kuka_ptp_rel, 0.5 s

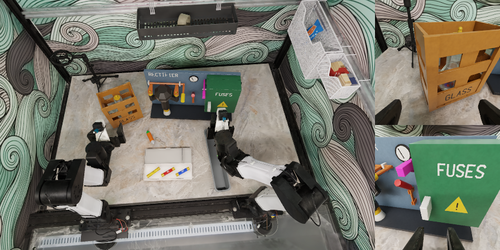R joints 36 77 23 41 34 9, 347 -171 169, 98 2 -19, 1 -100 -3, 26. L joints -3 93 12 72 -1 -1, 367 289 111, 98 -3 -18, -3 -100 3, 95. Camera -103 -26 992, 46 -2 -89, -7 -100 -1

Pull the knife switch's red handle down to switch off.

R: PTP_REL {A1 6.23, A2 8.79, A3 16.37, A4 -15.45, A5 6.10, A6 6.99}
R: GRIP(25.8)
